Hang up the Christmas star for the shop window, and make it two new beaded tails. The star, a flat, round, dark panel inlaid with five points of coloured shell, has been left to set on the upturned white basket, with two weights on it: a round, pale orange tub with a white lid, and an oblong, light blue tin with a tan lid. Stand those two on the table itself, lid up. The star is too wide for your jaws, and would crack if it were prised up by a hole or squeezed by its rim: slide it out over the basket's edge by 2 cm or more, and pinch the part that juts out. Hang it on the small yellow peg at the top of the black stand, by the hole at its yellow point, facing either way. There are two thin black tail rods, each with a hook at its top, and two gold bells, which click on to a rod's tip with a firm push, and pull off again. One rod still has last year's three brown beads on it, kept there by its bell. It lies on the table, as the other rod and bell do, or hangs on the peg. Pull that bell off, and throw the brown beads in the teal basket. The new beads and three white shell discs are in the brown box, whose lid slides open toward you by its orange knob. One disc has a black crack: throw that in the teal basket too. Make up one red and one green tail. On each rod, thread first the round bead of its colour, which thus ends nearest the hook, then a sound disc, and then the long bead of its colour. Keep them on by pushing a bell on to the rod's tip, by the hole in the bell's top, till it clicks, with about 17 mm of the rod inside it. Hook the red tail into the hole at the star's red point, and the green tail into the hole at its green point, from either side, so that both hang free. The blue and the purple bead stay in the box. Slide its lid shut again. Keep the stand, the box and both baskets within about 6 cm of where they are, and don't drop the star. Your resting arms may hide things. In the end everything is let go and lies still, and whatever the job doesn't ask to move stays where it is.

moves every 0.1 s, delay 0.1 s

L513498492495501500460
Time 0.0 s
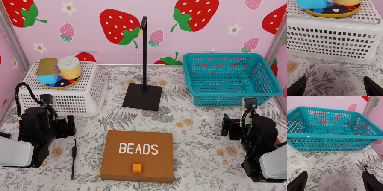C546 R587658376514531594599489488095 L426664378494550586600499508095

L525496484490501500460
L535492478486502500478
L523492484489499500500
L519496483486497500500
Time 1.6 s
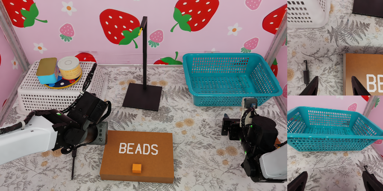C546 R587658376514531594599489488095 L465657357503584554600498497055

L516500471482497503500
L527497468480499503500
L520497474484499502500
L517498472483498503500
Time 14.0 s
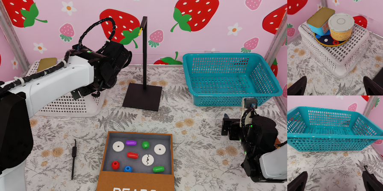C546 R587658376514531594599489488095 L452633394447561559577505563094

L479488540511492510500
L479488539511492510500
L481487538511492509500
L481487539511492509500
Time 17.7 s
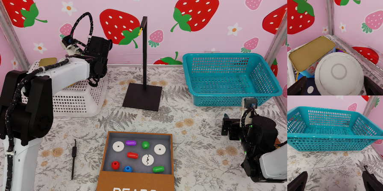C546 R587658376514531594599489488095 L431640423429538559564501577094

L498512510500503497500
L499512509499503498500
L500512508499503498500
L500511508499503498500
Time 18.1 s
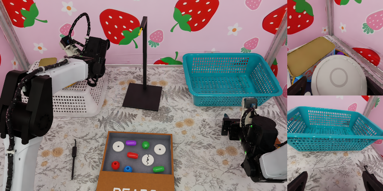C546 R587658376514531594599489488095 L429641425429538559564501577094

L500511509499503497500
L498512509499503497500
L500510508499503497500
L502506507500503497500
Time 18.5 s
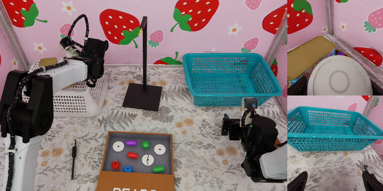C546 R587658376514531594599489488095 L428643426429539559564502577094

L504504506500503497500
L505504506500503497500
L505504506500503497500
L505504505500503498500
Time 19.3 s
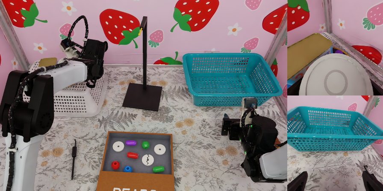C546 R587658376514531594599489488095 L428645427431540560566501575094

L501497501
L500497501
L500497501
L500497501
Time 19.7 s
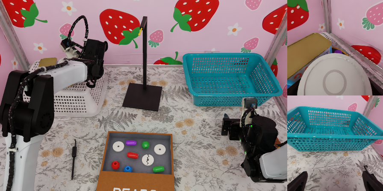C546 R587658376514531594599489488095 L428645427431540560566500575094

hold
hold
hold
hold
L500500499500500500478
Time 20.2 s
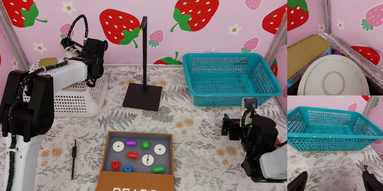C546 R587658376514531594599489488095 L429645428431540561566500575094

L500500499500500500478
L500500499500500500487
L500501499499500500491
L500500499500500500491
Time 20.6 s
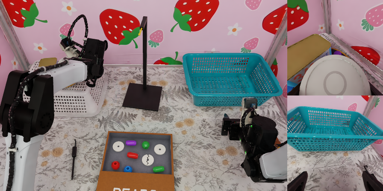C546 R587658376514531594599489488095 L428645428431540561566500575081

L500501499500500500491
L500490499
L500479499
L500462498
L501446497
L503438483503499500490
L505436468504498500490
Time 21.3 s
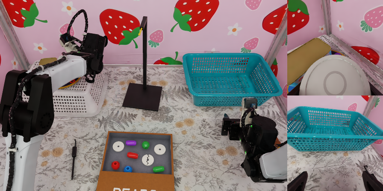C546 R587658376514531594599489488095 L429640428432542560567503575081

L501445454504497500490
L498450447505496500490
L494460454505496501490
L482474459505494501490
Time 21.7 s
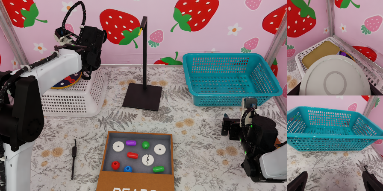C546 R587658376514531594599489488095 L430630417433544559567503574081

L474485461505494502490
L471490462506494502490
L467489465508494502490
L466485470511495501490
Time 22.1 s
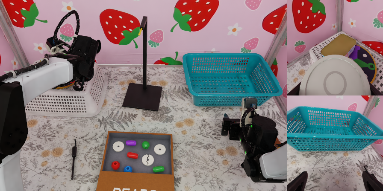C546 R587658376514531594599489488095 L424633405431546555565507576081

L468485473511496501490
L468489475510497501490
L469493478510498501490
L470497480509498500490
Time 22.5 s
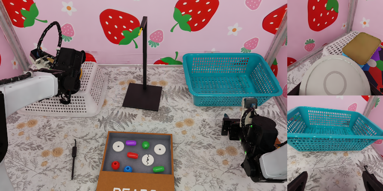C546 R587658376514531594599489488095 L413637395428545553562506578081

L469499482509499500490
L469500485510500500490
L468501486510500500490
L479493494510501501490
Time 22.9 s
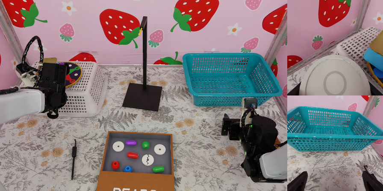C546 R587658376514531594599489489095 L403645387427545551560507580081

L480492496510501501490
L479493496511501501490
L471500490510501501490
L476496493509500501490
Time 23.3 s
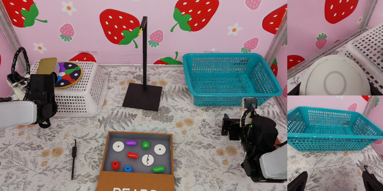C546 R587658376514531594599489489095 L395651383427545551559506580081

L479497496510501501490
L481499500511502502490
L483503499510502502490
L483514498508501502490
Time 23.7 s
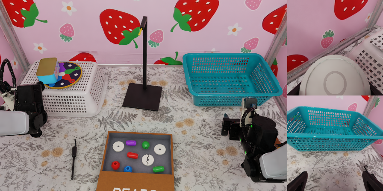C546 R587658376514531594599489489095 L387656379426545550558505581081

L489518503508501502490
L494512505509502502490
L496508507509502502490
L497501509511501502490
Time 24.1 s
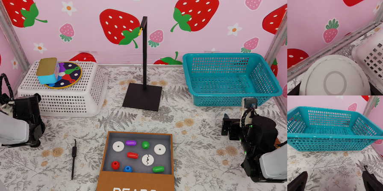C546 R587658376514531594599489489095 L384667376427546550559507581081

L497500509510500502490
L498500507509500502490
L498498505508500502490
L498497505508500502490
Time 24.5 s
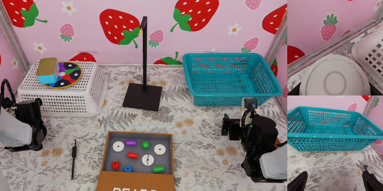C546 R587658376514531594599489489095 L384671377427545551559505581081

L498497504507500502490
L499498502506500501490
L499500501505500501490
L499503499503500501490
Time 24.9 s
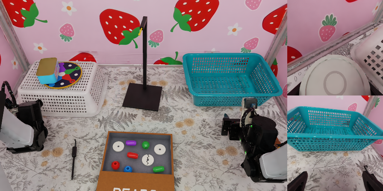C546 R587658376514531594599489489095 L383672379426542553559502581081

L499504499
L500504498
L500504497
L500503496
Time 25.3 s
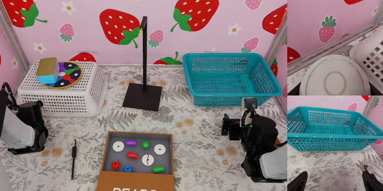C546 R587658376514531594599489489095 L383672379426540554559500581081

L501504496
L501504496
L501504496
L501504496
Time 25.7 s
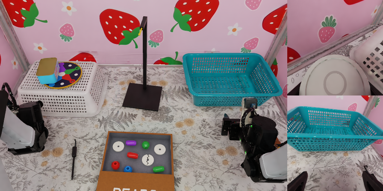C546 R587658376514531594599489489095 L383672379426540554559500581081

L501504496
L501503497
L500504497
L500504498
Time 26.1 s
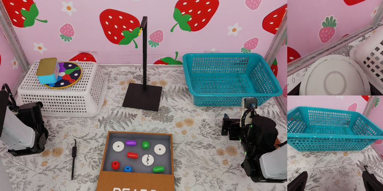C546 R587658376514531594599489489095 L383672379426539554559499581081

L500503498
L500503498
L500503498
L500503498
L500503498
L500503498
L500503498
L500503498
L500503498499500499514
L500503498499500499514
L500502499499500500511
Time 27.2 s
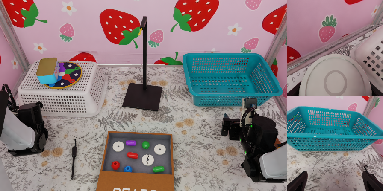C546 R587658376514531594599489489095 L383674378426541553559501581088

L500493506504500501500
L500489508506500501500
L500489508506500501500
L504473506506500501500
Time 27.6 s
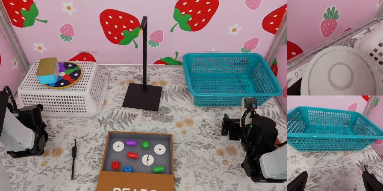C546 R587658376514531594599489489095 L383676376427544552559503581094

L509458503505501501500
L512445503504502501500
L515442503502503500500
L516453507497507499500
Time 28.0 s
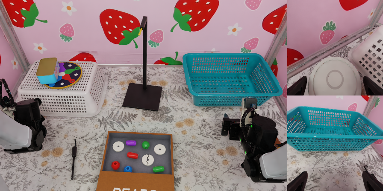C546 R587658376514531594599489489095 L386664378428540556561499579094

L517463513492511498500
L519468521489516497500
L522470528487521496500
L524470531487524495500
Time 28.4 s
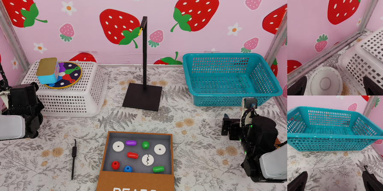C546 R587658376514531594599489489095 L389652383434544561567499574094

L526470531487525495500
L527469530487526495500
L528468530487527495500
L528469529487527495500
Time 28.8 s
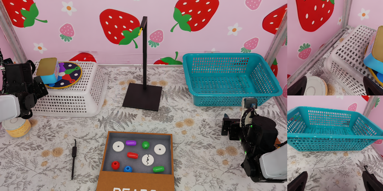C546 R587658376514531594599489489095 L396642394451553569582502557094

L527474529486527495500
L527480527485526495500
L527481526485526495500
L525484521486524495500
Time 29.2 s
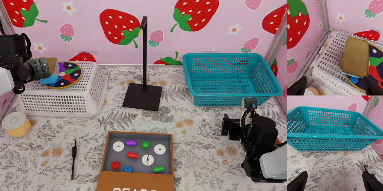C546 R587658376514531594599489489095 L403630406471561574593502536094

L521488515488521496500
L517493509490517497500
L512498503492513498500
L508502502495509498500
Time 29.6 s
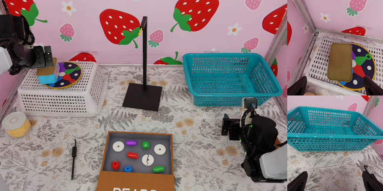C546 R587658376514531594599489489095 L408626413486569571598501519094

L505504502497506499500
L502504504499504500500
L502502506500503500500
L501500507501503500500
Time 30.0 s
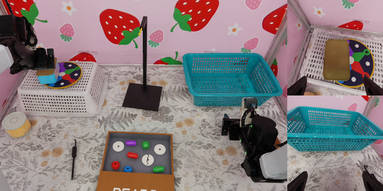C546 R587658376514531594599489489095 L410630413490573568599500514094

L501498508502503500500
L501497508503503500500
L500494507503502501500
L500491507504502501500
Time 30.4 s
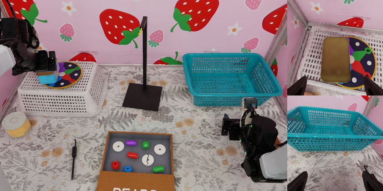C546 R587658376514531594599489489095 L410633414491574567599500513094

L499491506504502501500
L499491506504502501500
L499491506503502501500
L500492505503502501500
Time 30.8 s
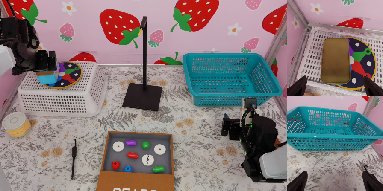C546 R587658376514531594599489489095 L410633414491574567599500513094

L500492505503501501500
L500492504
L499493503
L500495502
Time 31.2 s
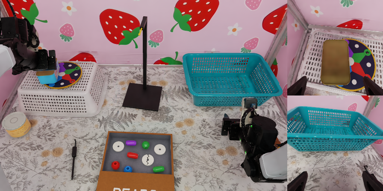C546 R587658376514531594599489489095 L410632415492572568599501512094

L500497501
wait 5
L500509503
L500518507
L500526510
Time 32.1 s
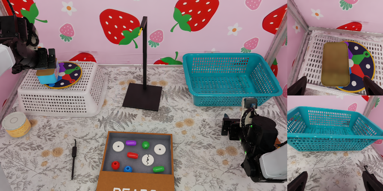C546 R587658376514531594599489489095 L410630416491571570599501511094

L500534511
L500537510
L500535510
L501526506
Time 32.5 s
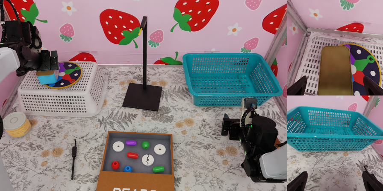C546 R587658376514531594599489489095 L409636420491570571599501512094

L501523505
L501520505
L501520505
L502519503
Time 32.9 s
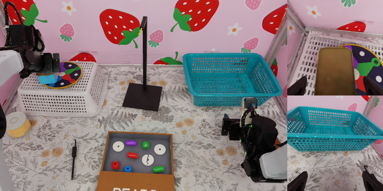C546 R587658376514531594599489489095 L409641423491570570599501512094

L501516503
L501514503
L501514504
L501515505
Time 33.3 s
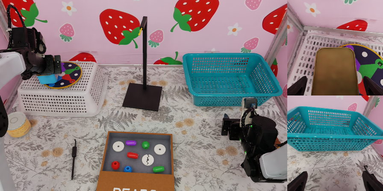C546 R587658376514531594599489489095 L409644424491571570599501512094

L501514505
L501509504
L501505503
L502501502
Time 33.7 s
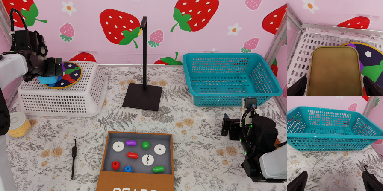C546 R587658376514531594599489489095 L409647425491572569599501512094

L502501502
L502502501
L502502501
L502502501
L501503501
L500503500
L500502500
hold
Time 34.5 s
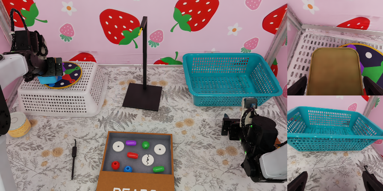C546 R587658376514531594599489489095 L409647425491572569599501512094

hold
hold
L500500500500500500463
L500501500500500500463
L500500500500500500480
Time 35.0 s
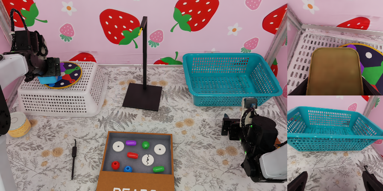C546 R587658376514531594599489489095 L409648425491572569599501512070

L500500500500500500494
L500500500500500500494
L500500500500500500494
L500490500500500499504
L500480500
L500463498
L499449497
